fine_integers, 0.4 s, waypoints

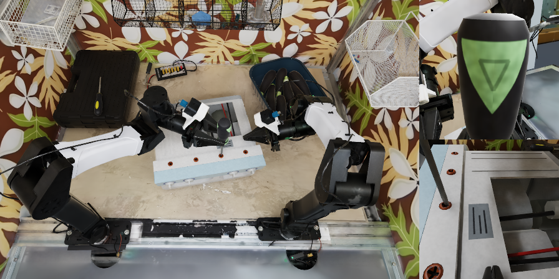R 245 -171 180, -2 93 -37, 100 3 3, 0. L 185 -82 293, -40 -92 1, -91 40 -3, 29. Camera -113 -36 834, 48 -2 -88, -2 -100 1
24498,-17091,18023,-14491,-15167,-10112,0,18460,-8165,29288,8708,-13863,9282,2935

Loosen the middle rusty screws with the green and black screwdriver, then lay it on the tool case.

23869,-17559,16295,-14867,-15543,-9338,0,17923,-8235,27936,9496,-13582,9235,0
